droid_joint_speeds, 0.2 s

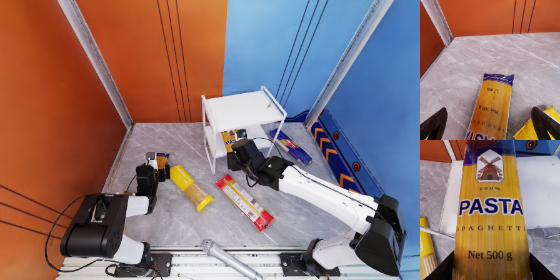R joints 45 88 71 -27 26 24, 355 -55 215, 77 15 -62, 18 -98 0, 70. L joints -1 90 21 47 -8 2, 387 322 91, 92 14 -37, 11 -99 -10, 96. Camera -54 57 792, 65 0 -76, 0 -100 -1

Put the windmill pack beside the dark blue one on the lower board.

[-0.04, 0.08, -0.01, 0.06, -0.07, 0.00, 0.69, 0.00, 0.00, 0.00, 0.00, 0.00, 0.00, 0.01]
